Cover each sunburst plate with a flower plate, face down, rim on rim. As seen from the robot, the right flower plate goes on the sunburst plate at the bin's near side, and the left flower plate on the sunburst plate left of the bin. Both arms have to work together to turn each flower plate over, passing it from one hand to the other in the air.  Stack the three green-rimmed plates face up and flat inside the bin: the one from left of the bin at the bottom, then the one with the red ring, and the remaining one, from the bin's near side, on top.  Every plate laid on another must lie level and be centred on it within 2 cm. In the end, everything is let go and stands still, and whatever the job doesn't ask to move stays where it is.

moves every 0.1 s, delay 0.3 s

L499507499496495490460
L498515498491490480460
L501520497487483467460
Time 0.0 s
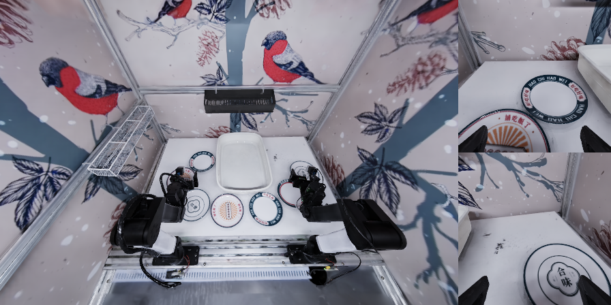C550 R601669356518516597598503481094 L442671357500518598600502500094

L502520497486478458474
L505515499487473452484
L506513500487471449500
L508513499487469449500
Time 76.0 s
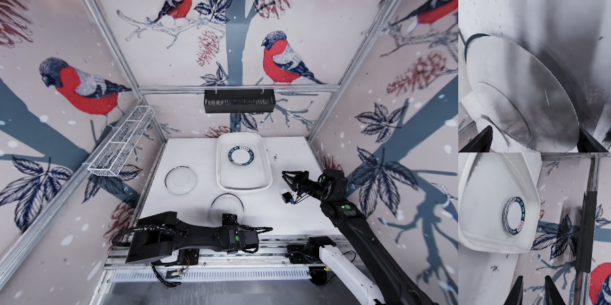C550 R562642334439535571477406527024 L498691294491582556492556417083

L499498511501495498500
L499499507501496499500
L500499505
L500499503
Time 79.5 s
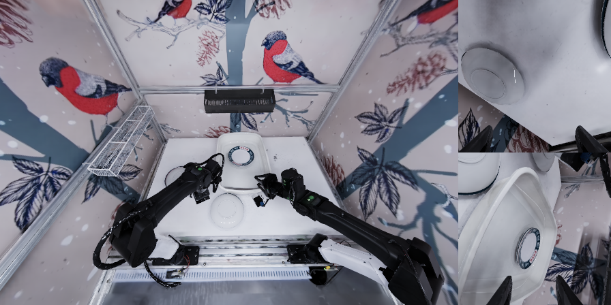C550 R531656333437551559464414537046 L456670328465591522544536418083

R429507509499505495500 L461505546494495485500
R429509509499504496500 L462505546498496484500
R428512508498504495500 L463505547501496483500
R427514508500503498500 L467508545505498485500
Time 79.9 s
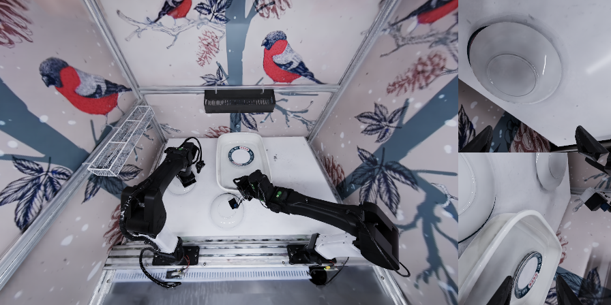C550 R506662332441559556456419539046 L436671345470595510560527425083

R425515506501502500500 L471511544508499487500
R428517506503501504500 L482519531506501490500
R428516507504500506500 L489525522504502492500
R438517509504500507500 L500519514503504493500
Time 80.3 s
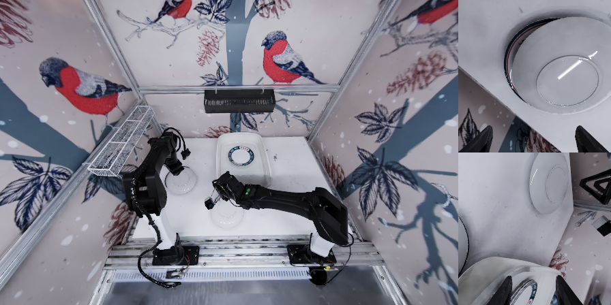C550 R480668334443562553453422540046 L418672360477597509572523434083

R444516512505500508500 L507511510503504494500
R457512515504501507500 L511505508503505494500
R464508518504502506500 L512504506502505494500
R476499514504502505500 L512504505501505494500
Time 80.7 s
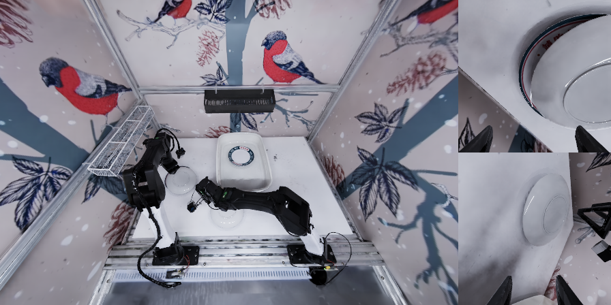C550 R458679334440561552453421538046 L411678365479597509574522437083

R486492510503502505500 L511504504501504494500
R493489506503502504500 L510503504501504495500
R494489506503502504500 L508503503501503497500
R494489505503502503500 L505503502
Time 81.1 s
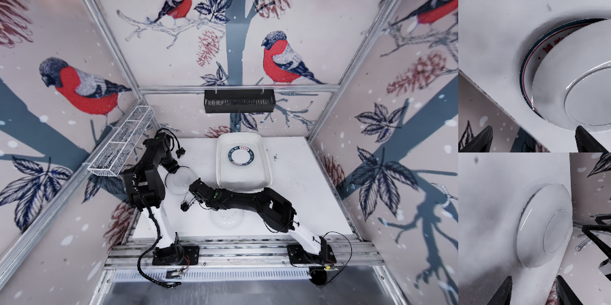C550 R449685337438558552455419537046 L412678366481598510574521436083

R495490505502502503500 L502503500
R496491505502502503500 L501503499
R497496503 L500503498
L500502497
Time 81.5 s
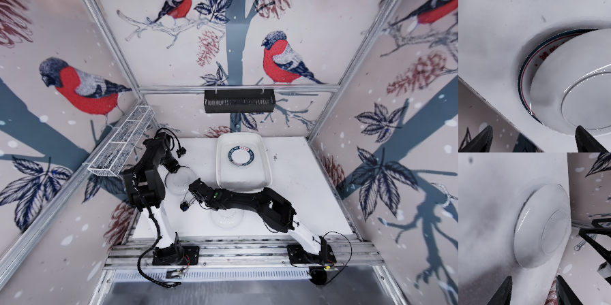C550 R448684338437557553456418536046 L413678367485598513573520435083

L500502498
hold
hold
hold
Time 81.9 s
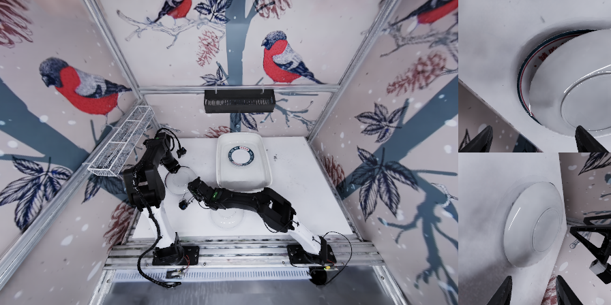C550 R447682339437555555458416536046 L414679367485598512573519434083

hold
R498505500 L500502499500499500460
R496509501 L500505499500500500460
R494514502 L500507500500500500460
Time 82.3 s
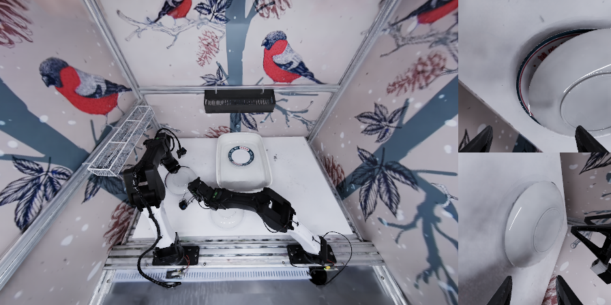C550 R447683339437555555458416536046 L414679367485598512573519434083

R494517502 L500507501501500500460
R494515502 L500506502501500500465
R495511502 L501507502501500500487
R495507502 L501506503
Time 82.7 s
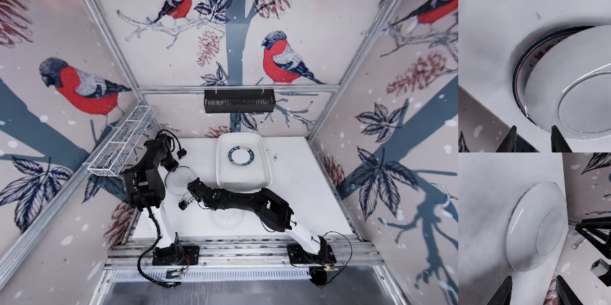C550 R446685340437555555458416536046 L414681366485598511573518434024

R495504502 L501507503
R496504503 L500509503
R497506503 L500511503
R498505502 L499511503
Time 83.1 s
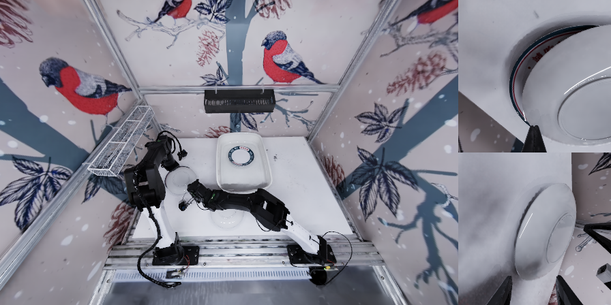C550 R444690340438555555458417536046 L414683366485598511573518434000

R499503501 L499510503
R500501501 L499508504
L498507504
L498506504
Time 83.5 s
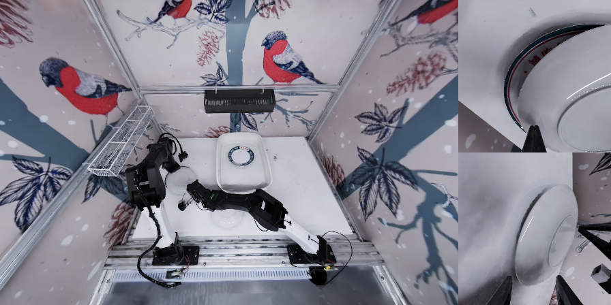C550 R443691341437555555458416536046 L414687366485598511573518434000

L498507503
L499505503
L499503502
hold
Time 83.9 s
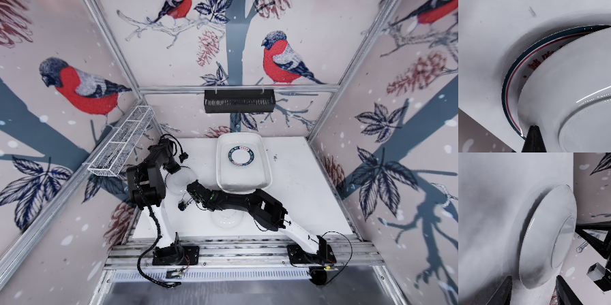C550 R443692341437555555458417536046 L414689366485598511573519434000

hold
hold
hold
R497500502
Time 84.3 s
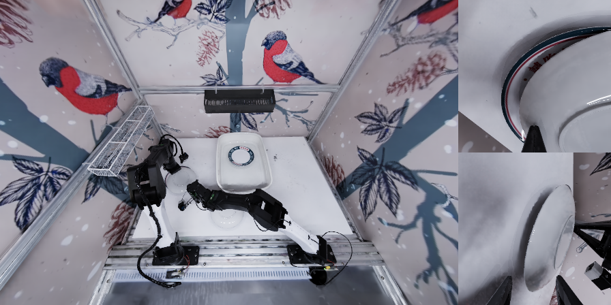C550 R443692341437555555458416536046 L414690367485598512573519434000

R495500504501500501500
R493500505
R494504505501500501500
R494505506
R495505506501500501500
R497501506
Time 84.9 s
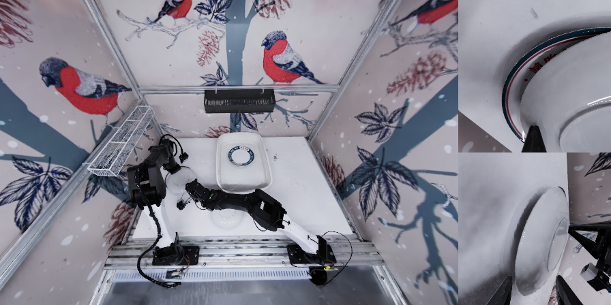C550 R441690342436553556460415535046 L414690367485598512573519434000

R499499504
R500498503 L499495501
R501499503 L497491503
R501501502 L488492512
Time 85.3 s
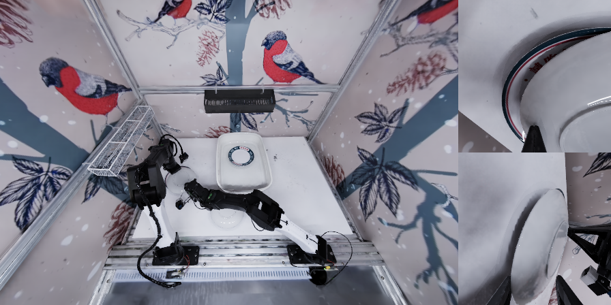C550 R439691343435552556462414535046 L414690367485598512573519434000

R501502502 L478492521
R501502502 L471496525
R501502502 L468500523
R502502502 L476505515
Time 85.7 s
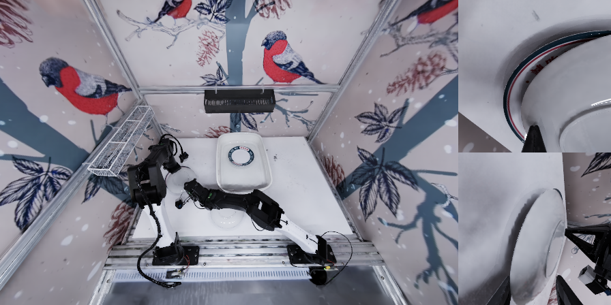C550 R439690343435551556462414534046 L413690369486598512573519434000

R502502502 L484508511
R502502501 L493509505
R502502501 L496508504
R501502500 L496502504
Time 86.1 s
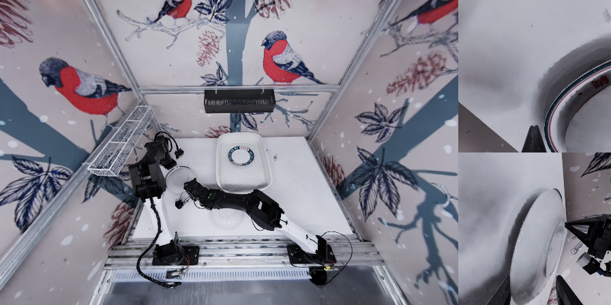C550 R439690343435551556462414534046 L404693376485598512574519436000

R501502500 L496499503
L497498502
L497498501
L497498500
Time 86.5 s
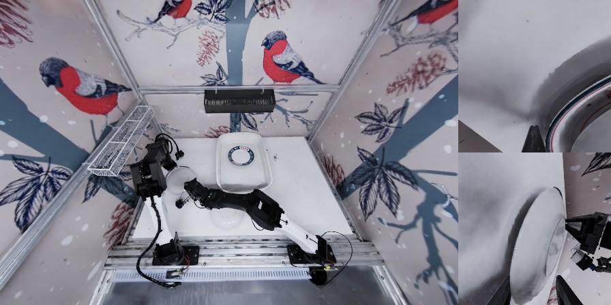C550 R439690344435551556462414534046 L404696377486598511574518435000

L497498500
L498498500
L498499500
L500499501
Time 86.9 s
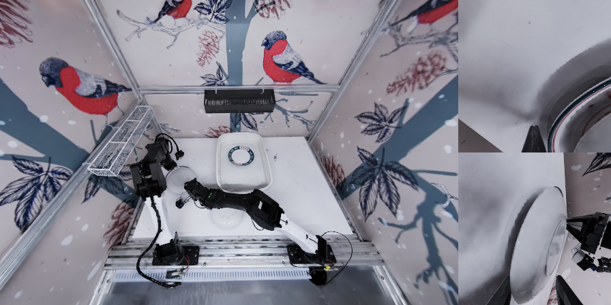C550 R439690344435551556461414534046 L404696377486598512573519434000

L500499501
hold
R500499500 L502498498
L505497496
R500498499 L507497494499501500500
R500497500 L508493495
R500497500 L509489497
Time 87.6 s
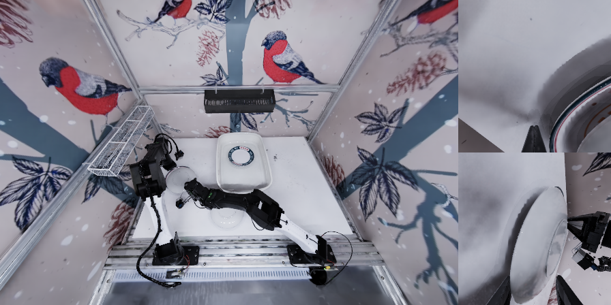C550 R439690344435552556461414534046 L403697376486598511573518434000

R500497500 L509487495500501500500
R500497500 L510486494
R499496500 L512486493500502500500
R499496500 L513486491
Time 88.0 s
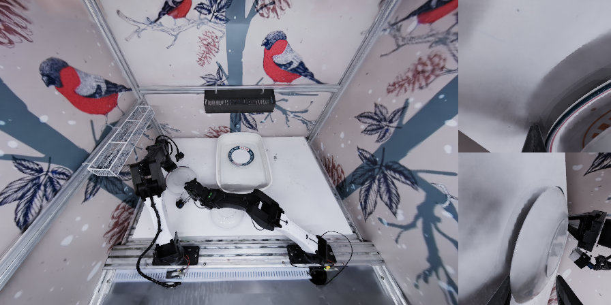C550 R439691344435552556461415534046 L403699375486598510573518434000

R499496500 L514486492499502500500
R499497500 L511487495
R499497500 L509487496
R499497500 L508487496
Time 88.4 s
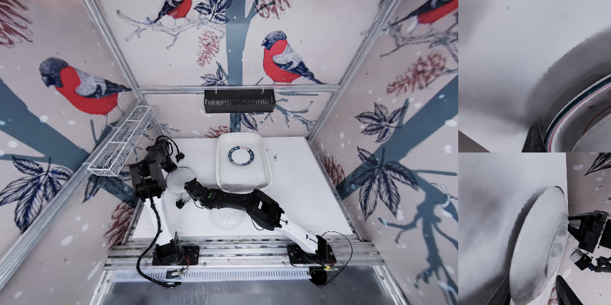C550 R439691344436552556461415535046 L404698374486598510572517433000

R499497500 L508487496
R499497500 L508487496
R499497500 L508487496
R500497500 L507488496
R500497500 L504490497
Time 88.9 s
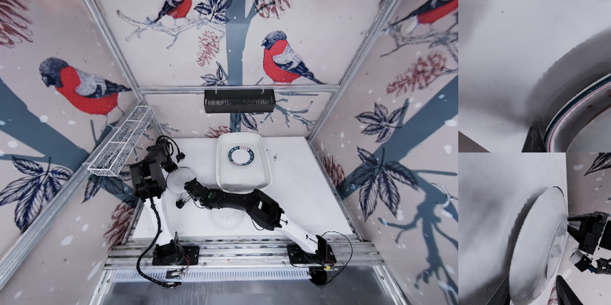C550 R439691344436552556461415535046 L405698374486598510572517433000

R500498500 L501495498
R500498500
R500498500 L498503500
R500498500 L498503500
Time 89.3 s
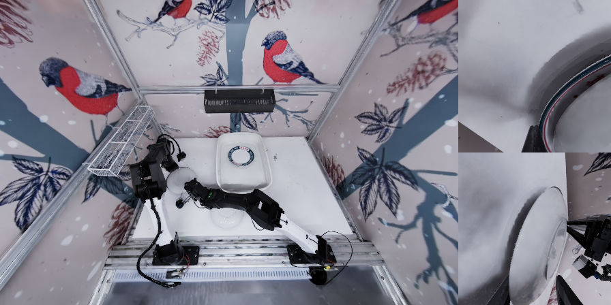C550 R439691344436552556461415534046 L407695373486599510571517432000

R500497500 L499503500
R500498500 L499503500
R500498500 L500502500
R500498500
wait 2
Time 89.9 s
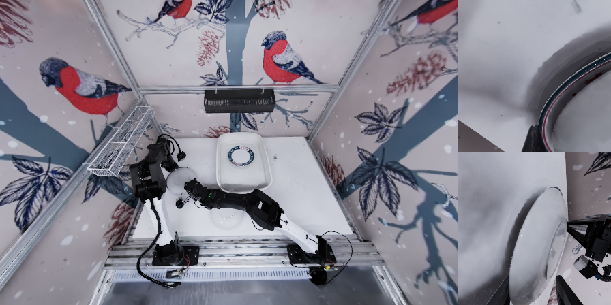C550 R439691344436552556461415534046 L408695373486598510571517432000

R500497500 L501502499
R500497500 L503502498499501500500
R500497500 L504502496
R500497500 L504501496
R500497500 L504500497
R500497500 L503498499
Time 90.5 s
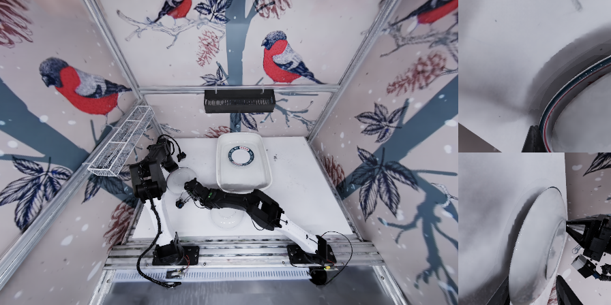C550 R439690344435552556461415534046 L408695372486599510571517432000

R500497500 L503497500
R500497500 L503497500
R500497500 L503497500
R500497500 L503497500
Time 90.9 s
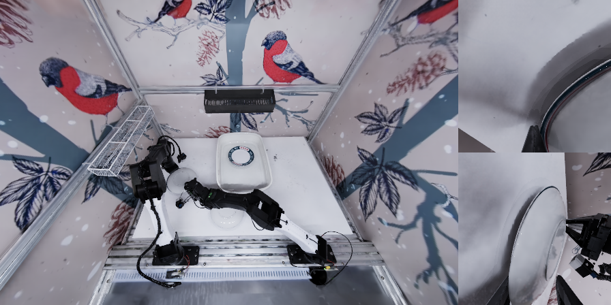C550 R439690344435552556461415534046 L408696371486599509571516432000

R500497500 L502498500
R500497500
R500497500
R500497500
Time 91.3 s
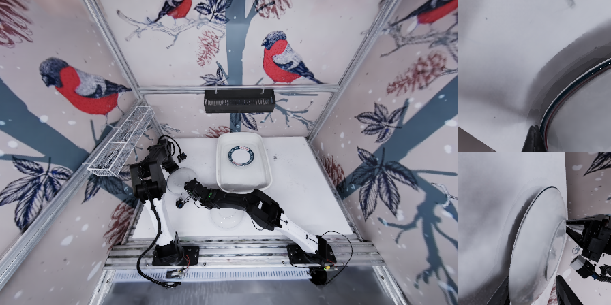C550 R439690344435552556461415534046 L408696371486599509571517432000

R500497500
R500497500
R500497500
R503499498 L497499502
R507502495499500499500 L494499505501499500500
R512499490499499498500 L492492507503499500500
R515496487499499497500 L490485511505499501500
R518486484 L493471510508499502500
R520477481 L494458509511500503500
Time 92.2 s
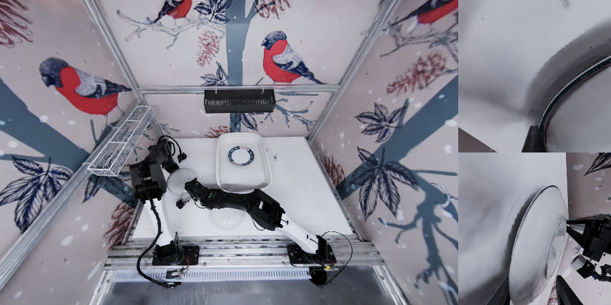C550 R441690343436553556460415535046 L409696371486599509571516431000

R522465476500498501500 L498444504515501504500
R523456473501497502500 L503438499516501504500
R515472480 L503458499511501503500
R507491488 L499481504507501502500
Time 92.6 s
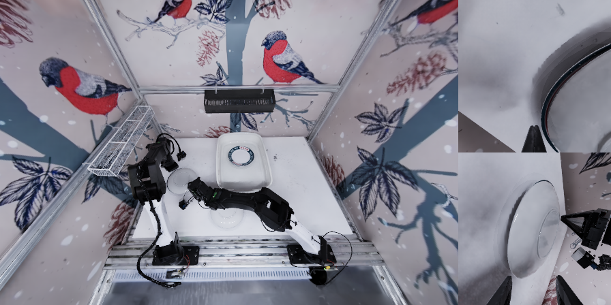C550 R447682340436553556459415535046 L409689371486598513571519432000

R502515494498499497500 L497501507
R502531494497499494500 L497509507
R502532495497499494500 L496507508
R501531495497499494500 L496506509
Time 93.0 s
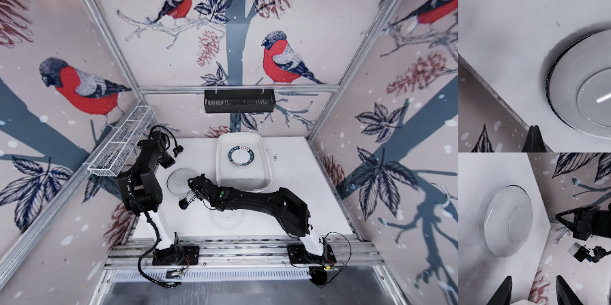C550 R451665335432547556465412532046 L410674369484596523570528434000

R501528495497499495500 L496506508
R499525496498499496500 L496506507
R500521496498499496500 L497506505
R499513498 L498505503
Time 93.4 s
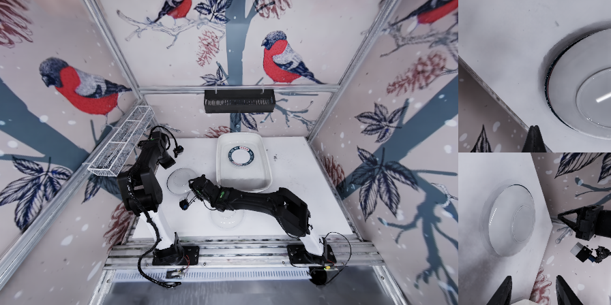C550 R452667335433548556464412532046 L410674369484596523570528434000

R499503499 L498503501
R499498500
R499497500
R499497500
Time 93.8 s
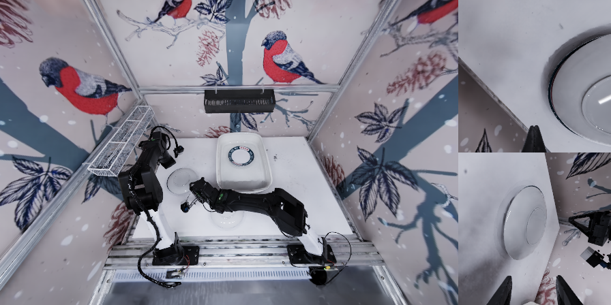C550 R452673334434552555460415533046 L410676371484596524569529434000

R499497500
R500497500
R500497500
R500497500
R500497501
R500497501
R512494500498501497540 L500500499499500501540
R524491499496502493540 L500500500499500501540
R540473500497502494524 L500500500499499500540
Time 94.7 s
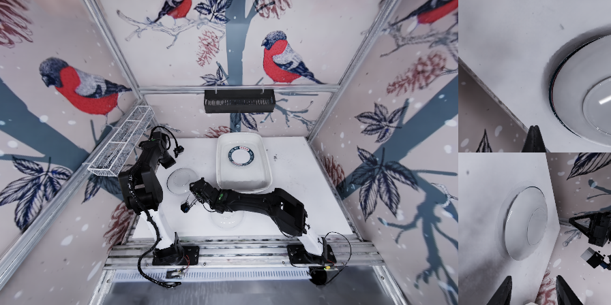C550 R452673333434552554460415534046 L410676371484596525569529434000

R552452500499502497505 L500500499499499500540
R563437503503502504500 L506492497503506501540
R568433507506501509500 L511482495506513502524
R575448504507500509500 L523472483510523504508
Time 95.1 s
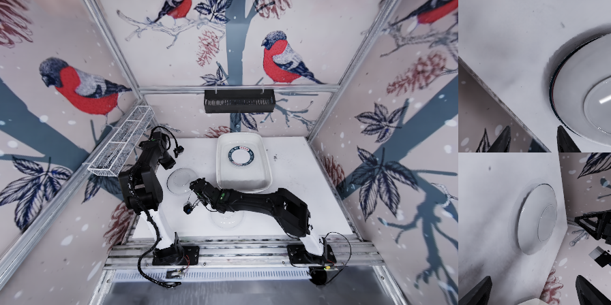C550 R458673331438559552454419537089 L409676371483596524569529434056

R575459503508499509500 L533456477515531505500
R576470502507498507500 L543448466519536505500
R576475501507497507500 L548448461521539505500
R576479500506497507500 L550457453521540505500
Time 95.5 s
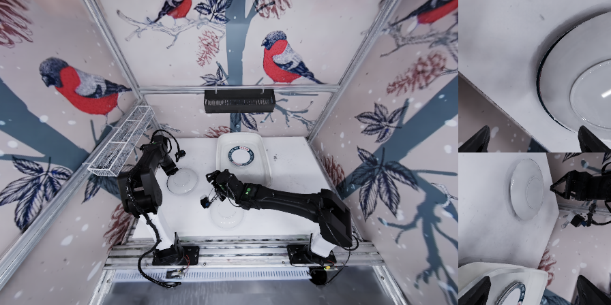C550 R482656332437554555460416536090 L413677364485596524561528426089

R576483498506496506500 L551464450520541505500
R574485495505495505500 L550469450520540504500
R573488492505494504500 L550472451520538504500
R571493488504494503500 L545477455519534503500
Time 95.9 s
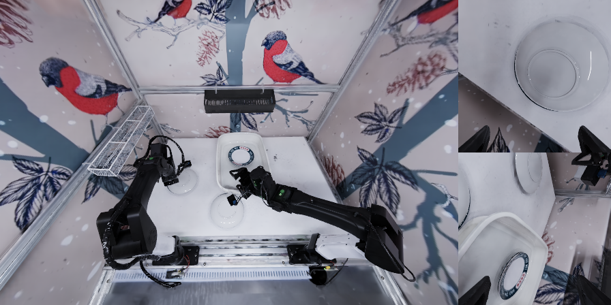C550 R509651334436549559465413534090 L426664347492590543529543415089

R569497485503494502500 L541482458517530502500
R561500486502496501500 L532487466514523501500
R554500488502497501500 L527490472512519500500
R546502493502501500500 L519494483508512499500
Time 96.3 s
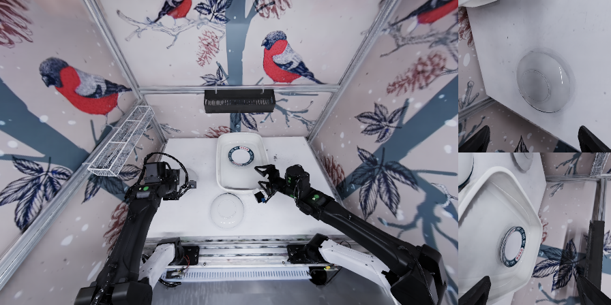C550 R537644335434540564473409530090 L439657329506580560497560420089

R544502497502504500500 L513495492505508498500
R525505496 L509498499502505498500
R510506495 L507498500502504498500
R497509494498496499500 L507498501502503498500
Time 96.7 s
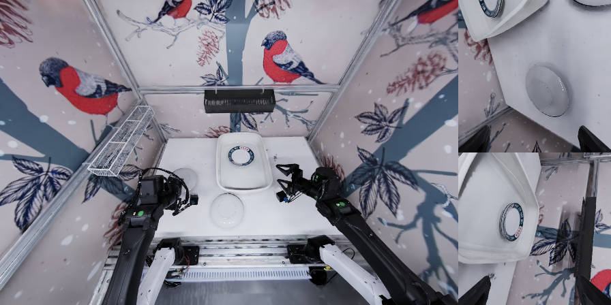C550 R558641335439535571477406527090 L445654321514573567483569429089

R496509495498497499500 L506498501502503497500
R498508496498498499500 L505497501502502498500
R498508496 L503496501502501498500
R498507497 L502496502
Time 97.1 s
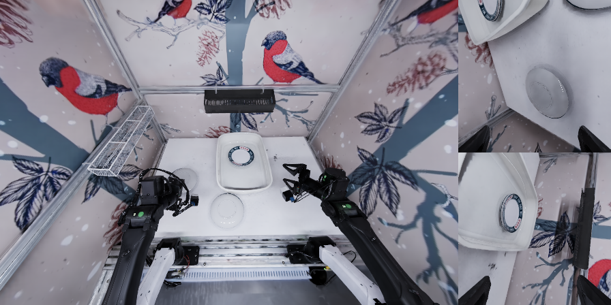C550 R563640335440534573478406526090 L446654320515573567482569430089

R499505498 L501496502
R499502499 L500497502
L499497502
L499498501
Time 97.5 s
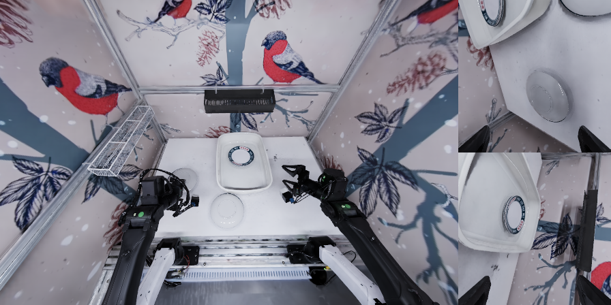C550 R563642334440536571477407528090 L447654320518572567482569430089

hold
hold
hold
hold
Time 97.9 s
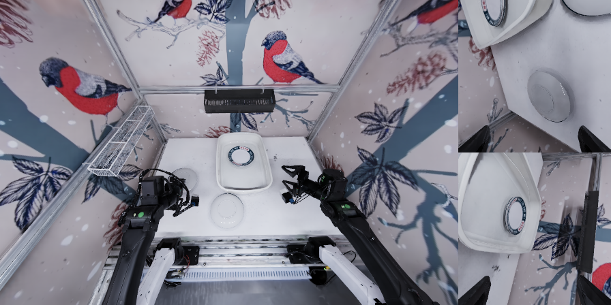C550 R562642334439536571477407528090 L447653320518571568482570431089

hold
hold
hold
hold
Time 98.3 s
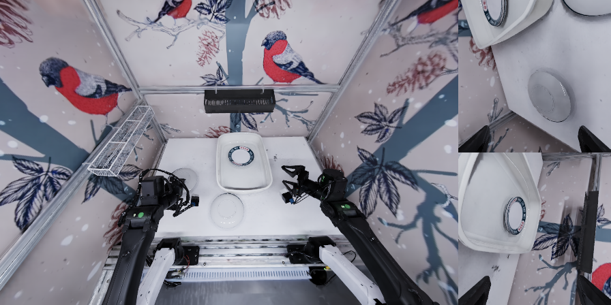C550 R562642334439536571477407528090 L447653320518571568482570431089

hold
hold
hold
hold
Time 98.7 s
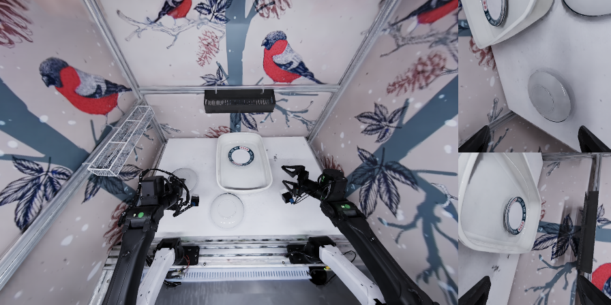C550 R562642334439536571477407528090 L447653320518571568482570431089

hold
hold
hold
hold
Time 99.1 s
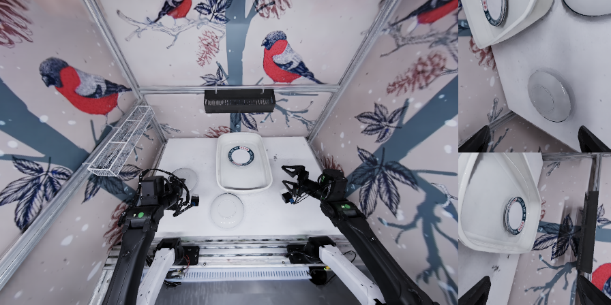C550 R562642334439536571477407528090 L447653320518571568482570431089

done
